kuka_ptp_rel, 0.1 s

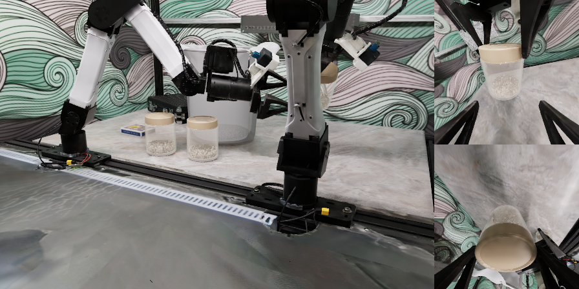R joints -1 73 79 -73 -15 100, 272 -264 241, 39 25 -89, -92 18 -35, 88. L joints -62 112 59 46 -1 29, 258 -185 174, 48 -87 -12, -80 -37 -48, 94. Camera -626 -463 324, 84 45 -30, 47 -88 0

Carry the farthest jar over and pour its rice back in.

R: GRIP(46.9)
L: PTP_REL {A1 0.02, A2 -0.04, A3 0.05, A4 0.03, A5 0.09, A6 0.06}
